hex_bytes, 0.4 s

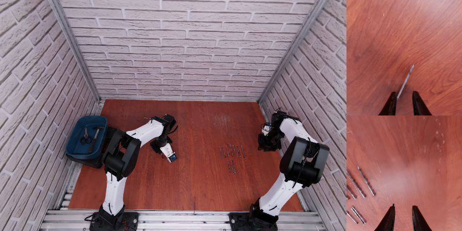R 505 812 433, -1 100 -1, 96 0 -27, 22. L -41 851 436, -2 100 -1, -79 -2 -62, 21. Camera 887, 2 78 63, 100 -3 0

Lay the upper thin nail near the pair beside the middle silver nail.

800800800800800800C107FA8049487F47FE7CAA84
